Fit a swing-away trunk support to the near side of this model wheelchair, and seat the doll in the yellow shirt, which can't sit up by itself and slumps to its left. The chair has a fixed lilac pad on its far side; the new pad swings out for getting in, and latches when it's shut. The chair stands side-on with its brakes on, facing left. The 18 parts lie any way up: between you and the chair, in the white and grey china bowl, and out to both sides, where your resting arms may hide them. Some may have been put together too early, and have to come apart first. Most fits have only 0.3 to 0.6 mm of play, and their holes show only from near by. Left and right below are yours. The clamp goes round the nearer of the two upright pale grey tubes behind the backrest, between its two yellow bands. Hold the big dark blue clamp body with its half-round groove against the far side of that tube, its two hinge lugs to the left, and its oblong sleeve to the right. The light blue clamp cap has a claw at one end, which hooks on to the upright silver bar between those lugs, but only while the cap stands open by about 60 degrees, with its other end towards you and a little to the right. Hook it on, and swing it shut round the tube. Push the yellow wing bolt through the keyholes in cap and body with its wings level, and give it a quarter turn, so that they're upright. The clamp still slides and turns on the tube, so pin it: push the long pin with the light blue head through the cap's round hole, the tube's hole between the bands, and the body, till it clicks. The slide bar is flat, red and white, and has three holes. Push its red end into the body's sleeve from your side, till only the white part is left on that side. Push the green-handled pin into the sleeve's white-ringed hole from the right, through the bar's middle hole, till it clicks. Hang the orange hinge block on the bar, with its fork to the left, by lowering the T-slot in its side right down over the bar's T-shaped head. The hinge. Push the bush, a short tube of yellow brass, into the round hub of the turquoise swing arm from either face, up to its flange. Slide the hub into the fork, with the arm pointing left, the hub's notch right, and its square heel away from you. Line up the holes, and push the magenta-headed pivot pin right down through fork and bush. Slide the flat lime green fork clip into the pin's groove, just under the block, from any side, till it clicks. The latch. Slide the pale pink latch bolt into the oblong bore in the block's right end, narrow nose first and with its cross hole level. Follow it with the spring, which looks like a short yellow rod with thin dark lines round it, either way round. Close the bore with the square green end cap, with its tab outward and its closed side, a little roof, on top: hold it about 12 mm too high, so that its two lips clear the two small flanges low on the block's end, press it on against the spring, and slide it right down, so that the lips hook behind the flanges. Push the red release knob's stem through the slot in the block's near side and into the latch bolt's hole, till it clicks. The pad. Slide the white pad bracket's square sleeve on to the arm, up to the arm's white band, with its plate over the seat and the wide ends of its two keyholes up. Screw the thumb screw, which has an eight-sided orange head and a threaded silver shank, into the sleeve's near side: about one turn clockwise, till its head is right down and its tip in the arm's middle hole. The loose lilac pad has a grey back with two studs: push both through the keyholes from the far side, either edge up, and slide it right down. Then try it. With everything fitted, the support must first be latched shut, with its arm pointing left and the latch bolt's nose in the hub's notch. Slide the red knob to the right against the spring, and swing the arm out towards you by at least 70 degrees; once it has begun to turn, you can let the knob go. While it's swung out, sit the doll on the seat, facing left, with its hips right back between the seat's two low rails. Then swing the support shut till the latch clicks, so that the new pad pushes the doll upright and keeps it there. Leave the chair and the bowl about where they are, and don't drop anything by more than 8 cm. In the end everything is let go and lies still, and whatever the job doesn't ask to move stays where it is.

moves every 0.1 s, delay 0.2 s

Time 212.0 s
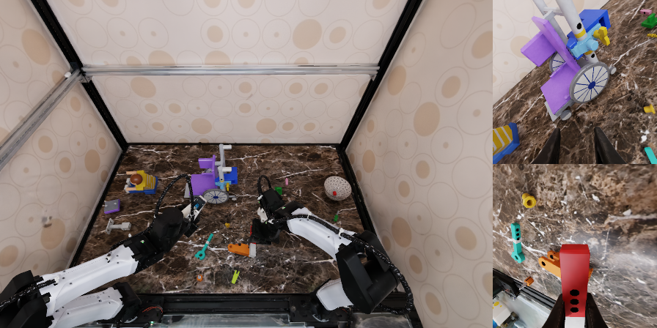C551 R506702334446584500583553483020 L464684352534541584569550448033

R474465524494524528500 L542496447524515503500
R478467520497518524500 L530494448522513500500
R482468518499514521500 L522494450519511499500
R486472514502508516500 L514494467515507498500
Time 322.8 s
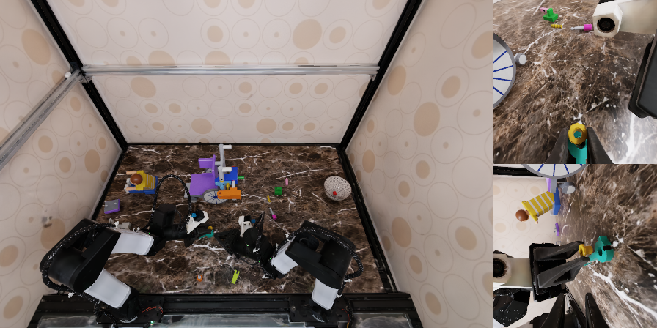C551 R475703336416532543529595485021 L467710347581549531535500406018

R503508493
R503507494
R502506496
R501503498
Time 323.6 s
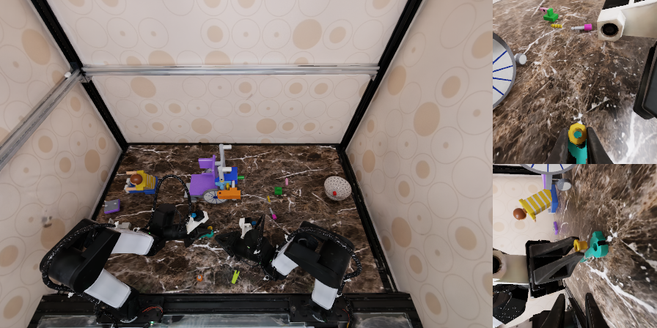C551 R476705334415534541529594483021 L467710347581549531535500406018

L499502499499498499500
L497504499499496497500
L498505499500496497500
L500504502501497497500
L501504505
L501504505
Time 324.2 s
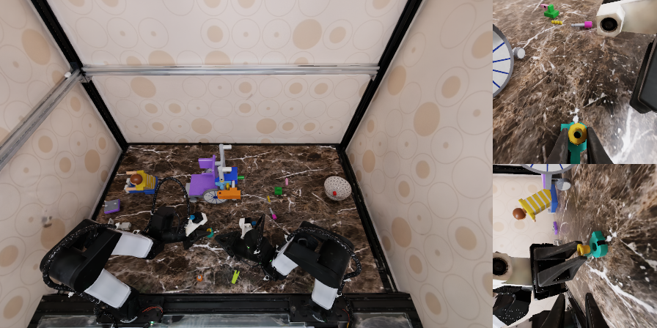C551 R476705334415534541529594483021 L466712345581549532538498408018

L501505504
L501506503
L501505502
L500503502
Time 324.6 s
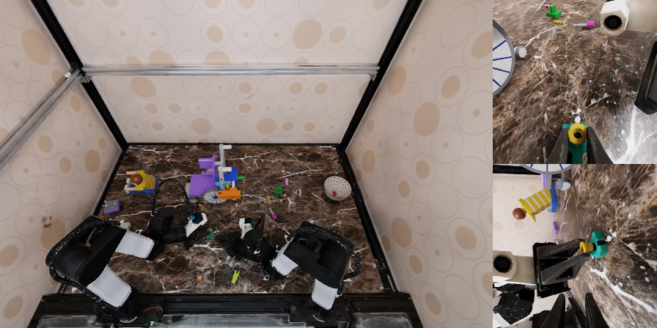C551 R476705334415534541529594483021 L466713346581548533539498408018

L500502502
L500502502
L500502501
L500503501
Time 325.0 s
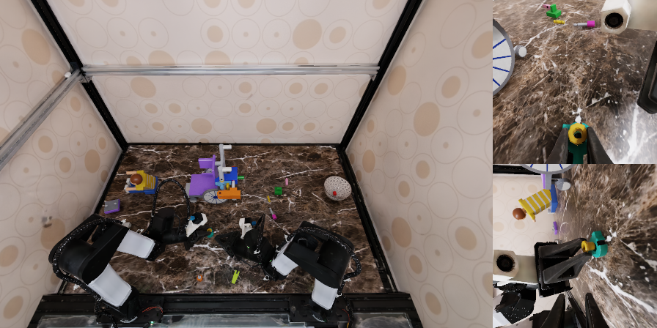C551 R476705334415534541529594483021 L466714346581547533539498408018

L500502501
hold
hold
hold
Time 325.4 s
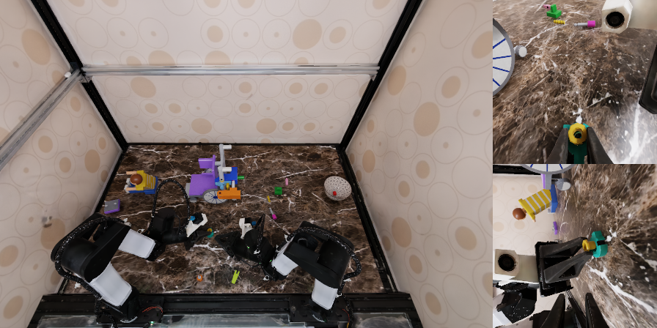C551 R476705334415534541529594483021 L467714346582547533539499408018

L499501499499501500500
L497501497
L497501498
L499501497
L500501496
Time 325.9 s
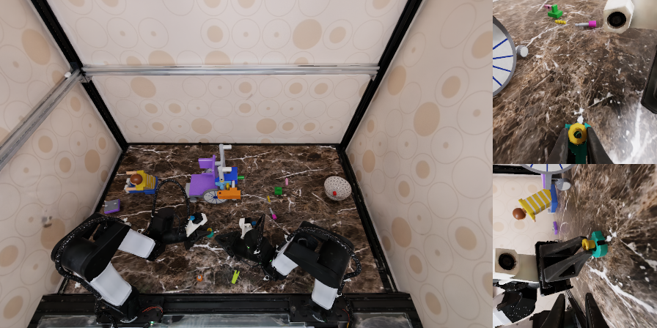C551 R476705334415534541529594483021 L466714347581547534539499408018

L501501496
L501501496
L500501496
L500501497
L500501497
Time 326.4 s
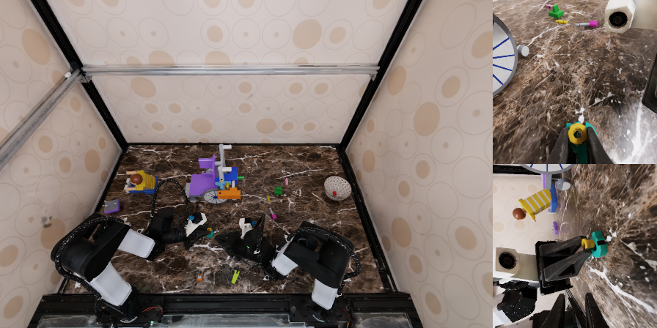C551 R476705334415534541529594483021 L466714347582547534539498408018

hold
hold
hold
L500501499498502501500
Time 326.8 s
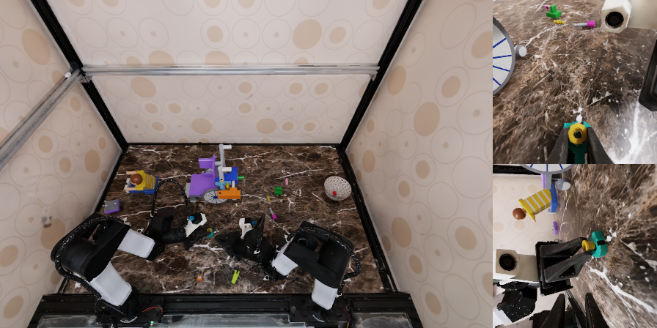C551 R476705334415534541529594483021 L466714346582547533538498407018

L500502498498504501500
L500502500499503501500
L502498503
L502499503
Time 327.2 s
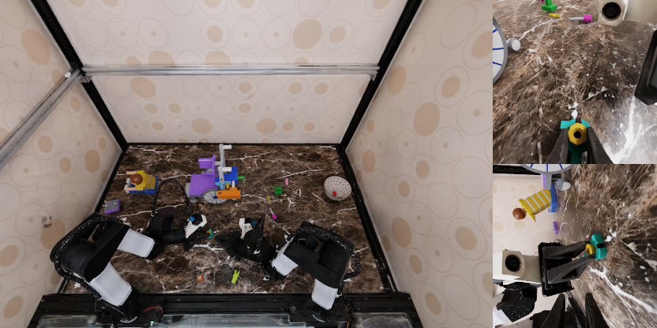C551 R476705334415534541529594483021 L466716345582549529536495407018

L502499504
L502500504
L502501504
L502501504
L501501504
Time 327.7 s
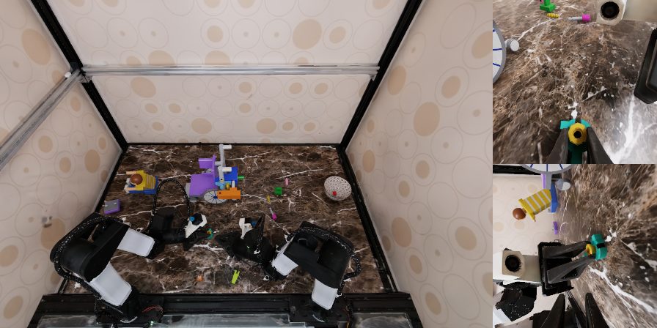C551 R476705334415534541529594483021 L466716345582549529535496406018

L501501504
L501501504
L501500504
L501500503
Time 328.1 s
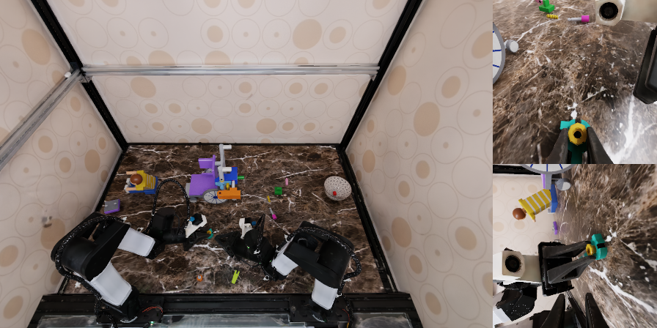C551 R476705334415534541529594483021 L466716345583549528534496406018

L500501503
L500500503
L499500502
L499501501
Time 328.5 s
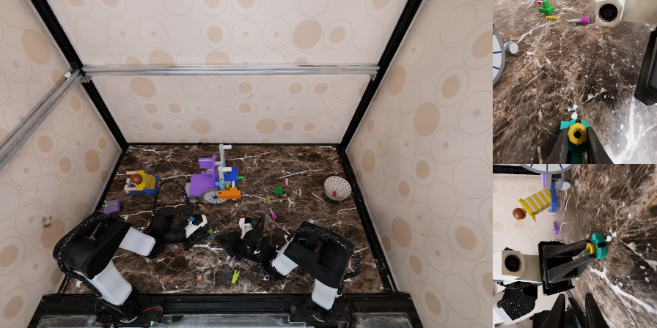C551 R476705334415534541529594483021 L466716345583548528534496406018

hold
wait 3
L499500501500499500514
L499500501500499500508
hold
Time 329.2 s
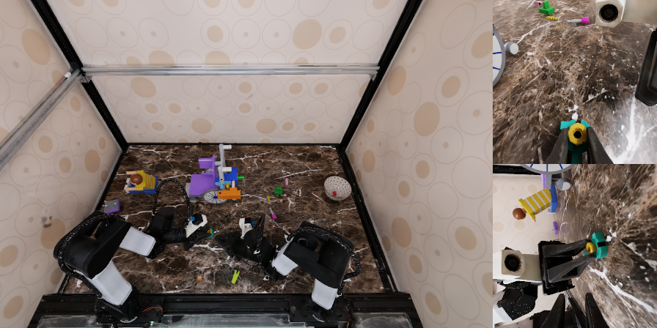C551 R476705334415534541529594483021 L466716345583548529534497406022

hold
hold
hold
hold
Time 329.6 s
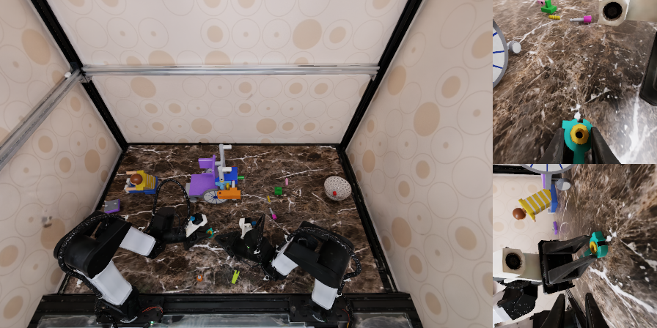C551 R476705334415534541529594483021 L466716346582548530535497407027

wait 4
R508500509505501495500 L491494495
R515501518510502489500 L482488492
R529501530517503479500 L479470494510505496500
R540498540522503472500 L484453497520510492500
R553496544526502463506 L498441498534517488500
R563499544527500455506 L509435497543521487500
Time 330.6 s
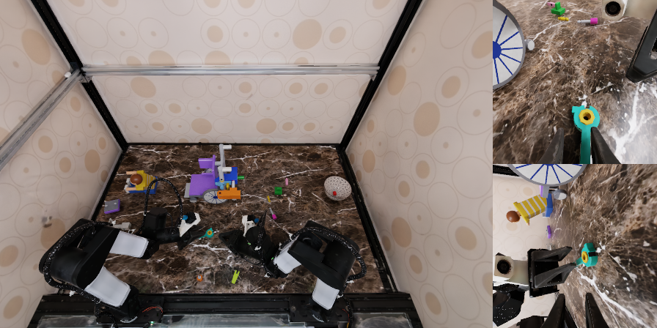C551 R482706340421540547542590493021 L459709347582544535538502408027

R574502535524496448500 L515433492549524487495
R581505527521493444500 L515428491555524487495
R583506514515490443500 L512433485554522489500
R582507505510488444500 L510440480551520491500
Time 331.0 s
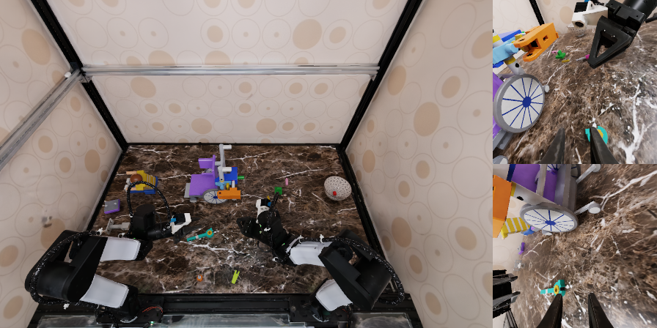C551 R502703354442554562575565513026 L460693347592520533525534409022

R575508496504486449500 L508452477544518494500
R569507492501486453500 L506460477539515496500
R549511494499487464500 L503470480532512497500
R532514500498490473500 L502478482526509498500
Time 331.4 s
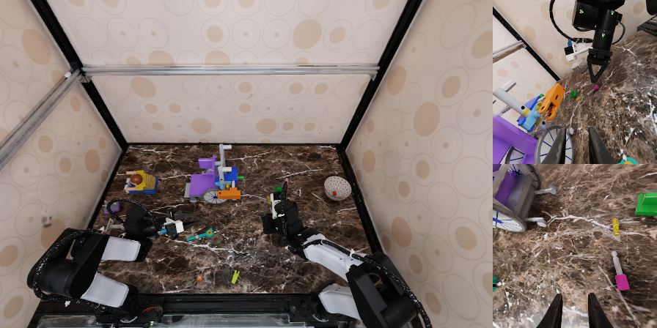C551 R525704356467570564594522525026 L463679343598501522515567427022

R516513505498493484500 L501486488518506499500
R508510510500496491500 L501491492512504499500
R504501511502499496500 L501495495507503500500
R502493512504500498500 L501497497504502500500
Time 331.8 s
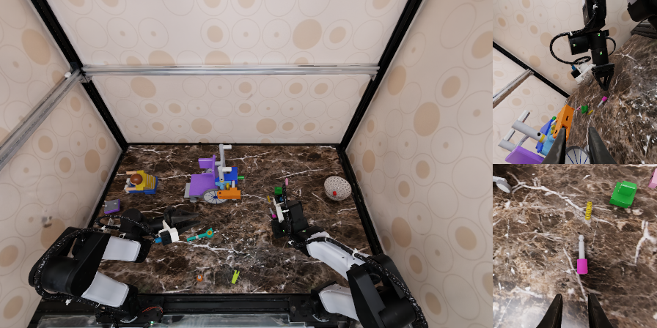C551 R533711354477579557594503533026 L463674339599495514512579440022

R501490511504501500500 L500498498503501500500
R501490510503501500500 L500498499
R502490509503501500500 L500498499
R502490509503501500500
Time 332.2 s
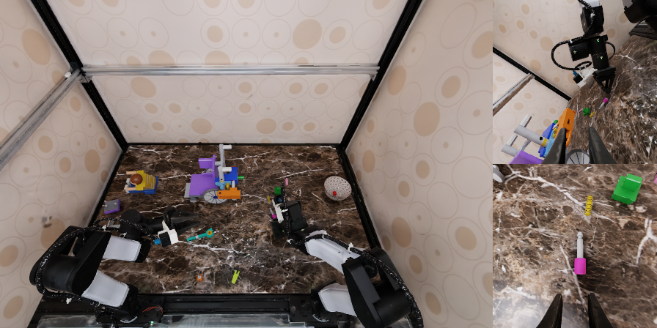C551 R533712355478579558594501535026 L463674339599495513512580442022

R502492507
R501495504
R501497502
R500498501
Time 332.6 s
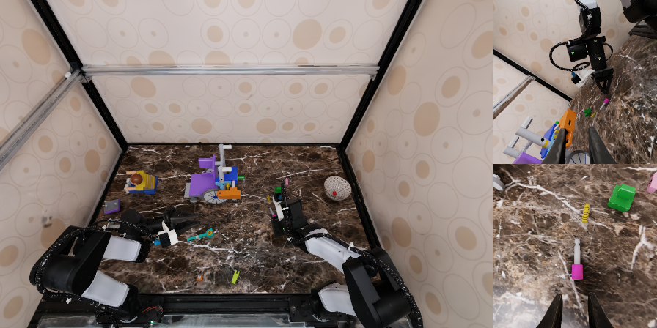C551 R533710357478577559594501534026 L463673339599495513512581443022

hold
hold
hold
hold
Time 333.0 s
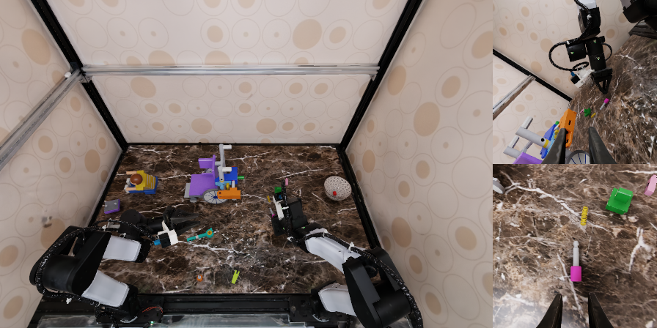C551 R533710358478577560594500534026 L463673339599495513512581443022

R498506505
R497511510
R497512511
R496512512
R496508512
R495508513503499501500
R496508511503499501500
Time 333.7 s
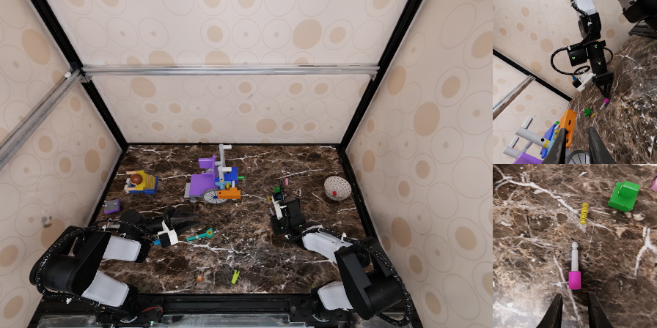C551 R532714360479578559594500533026 L463673339599495513512581443022

R496506509
R497506508
R497507507
R497509507
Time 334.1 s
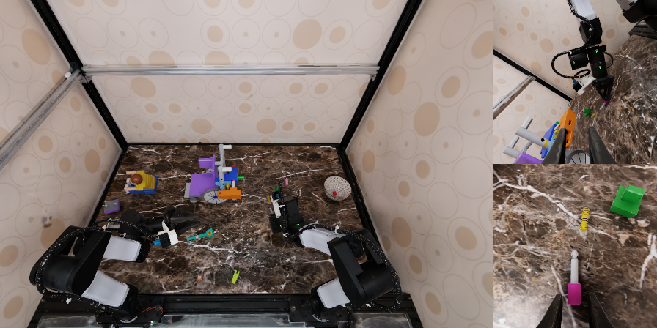C551 R532716362479577560594500534026 L463673339599495513512581443022

R497507505
R498504504
R498502503
R499502502
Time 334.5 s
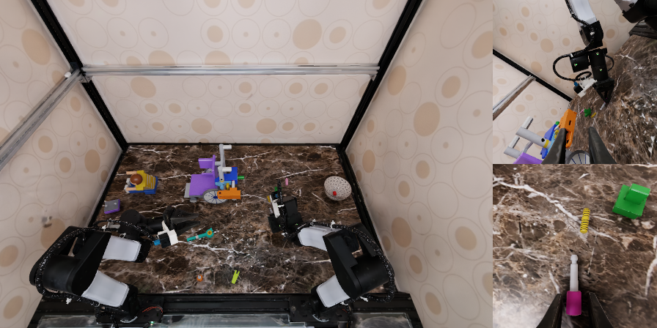C551 R531718364479577560594500534026 L463673339599495513512581443022

R499503501
R499503501
R499503500
R499502499
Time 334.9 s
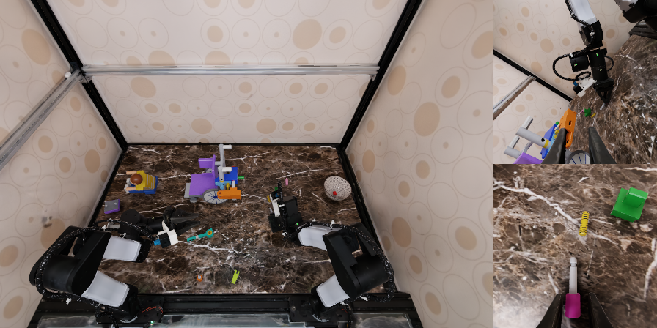C551 R531718364479576561594499534026 L463673338599495513512581443022

hold
hold
R500502499500500500495
R500502499499500500495
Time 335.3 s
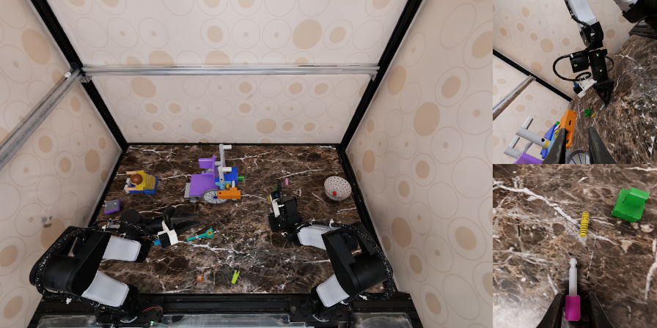C551 R531718365479576561594499534026 L463673339599495513512581443022

R500502498499500500490
R500501498499500500490
R500501498499500500491
R500501498499500500493
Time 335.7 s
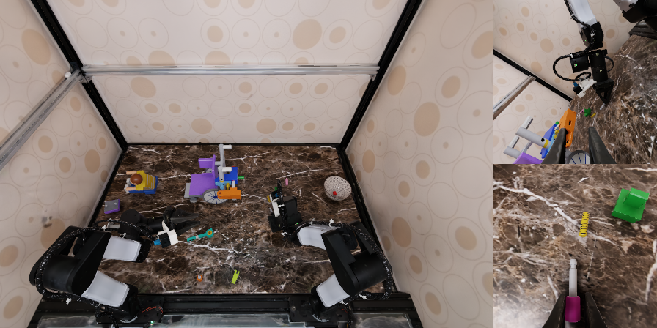C551 R531718365479576561594499534017 L463673339599495513512581443022

R500501498499500500493
R500501498499500500495
R500501498499500500495
R500501498499500500505
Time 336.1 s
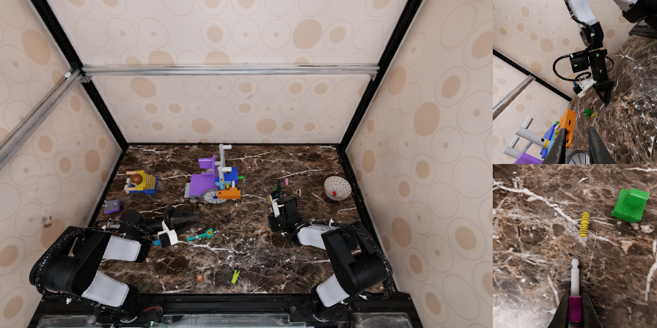C551 R531718365478576561594499534013 L463673339599495513512581443022

hold
hold
hold
hold
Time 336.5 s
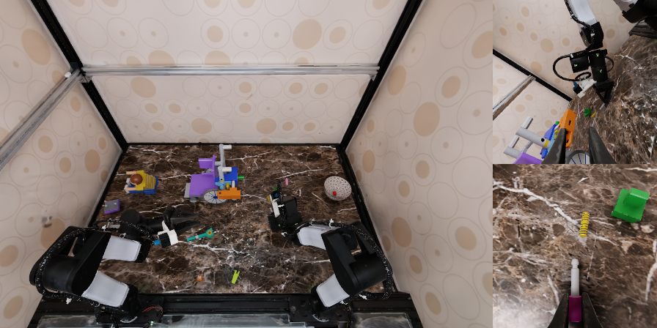C551 R531718365478576561594500534013 L463673339599495513512581443022

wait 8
R500489499 L513497502502500499500
R499476500 L526493504503500499500
R486463499496495501500 L538492506504500499500
R471452502494491503500 L541493510503498499500
R455445494489485504500 L534496513502495499500
R446447480483480503500 L528500514500494500500
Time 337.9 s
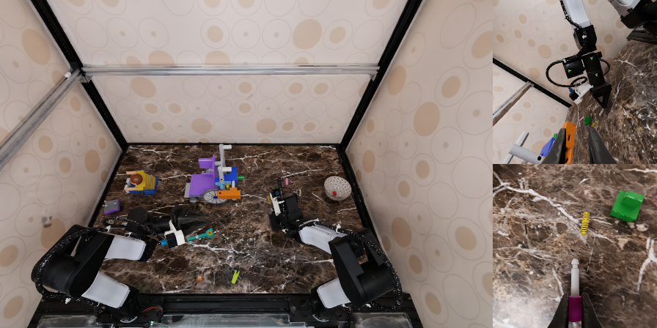C551 R529709365477579557593501536013 L473671337599493507510583445022

R447448464478479502500 L517504513499494501500
R451449454476478501500 L509504511500495501500
R459456449475480500500 L504504508500496501500
R465463447474481499500 L503503506
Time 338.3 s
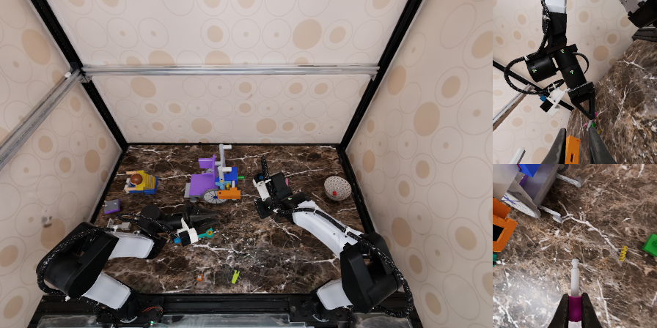C551 R510687360462584540583512554013 L479670339599493510511583446022

R472471452476483498500 L504502505
R475474458479484498500 L504501504
R480479466483487499500 L503501503
R482483472486488499500 L502501502
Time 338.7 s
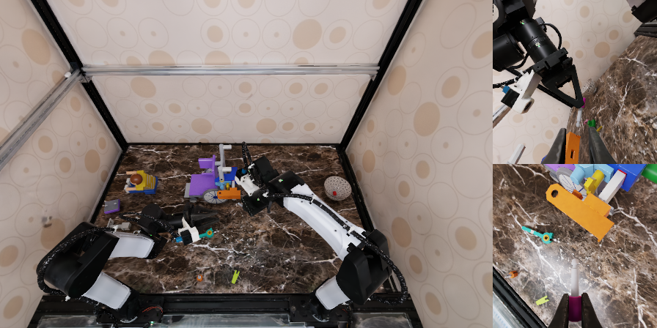C551 R500675349457589517573524564013 L479671340599494512512583446022

R485488478489491500500
R486491484492492500500
R490496490495494501500
R492498496498496501500
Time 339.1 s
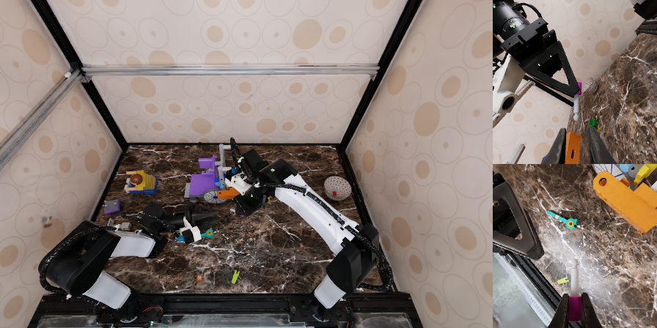C551 R496668342457590501567532567013 L480671341599494513512583446022

R494500499499497501500
R493500502501497502500
R492499503501497502500
R491500504502497502500
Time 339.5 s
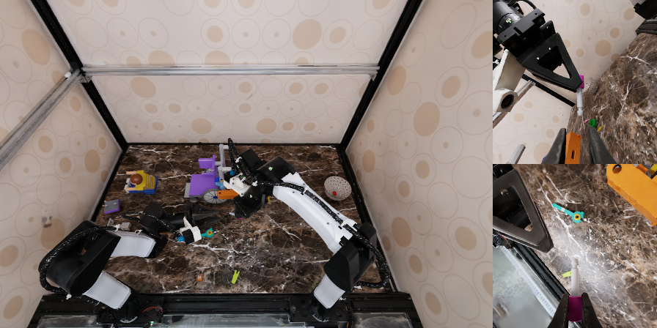C551 R495667339458591496567534566013 L480671341599494513512583446022

R492500504502498502500
R494500503
R496499503
R497499503
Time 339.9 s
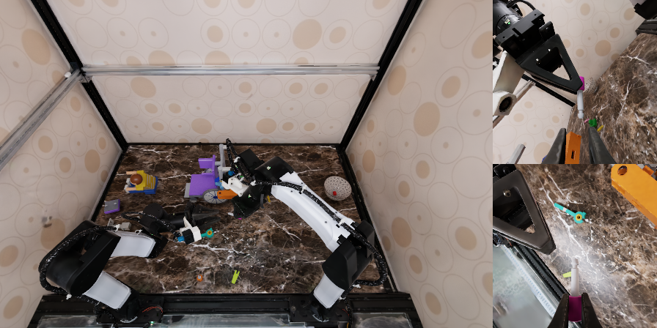C551 R494668339458590495565535568013 L480671341599494513512583446022

R498499502
hold
hold
hold
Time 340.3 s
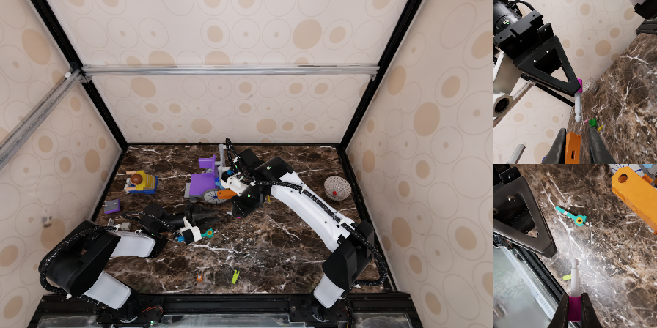C551 R493667340456590496564534568013 L480671341599494513512583446022

hold
L509499500
L516499501
L516499502
L513501505
L510501507499496501500
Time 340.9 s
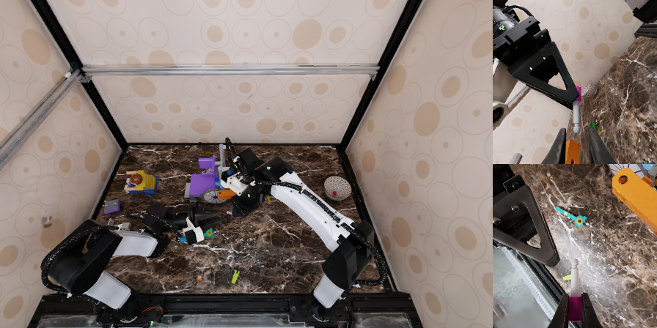C551 R493667340456590496564534569013 L483670340599494510511584447022

L510501506499497501500
L509501506499497501500
L508502506499497501500
L505503505499497501500
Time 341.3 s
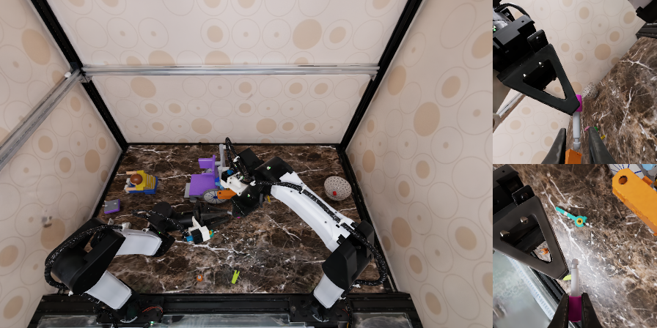C551 R493667340456590496564534569013 L487670341599494510511584447022

L505502505
L506502505
L506501504
L504502504
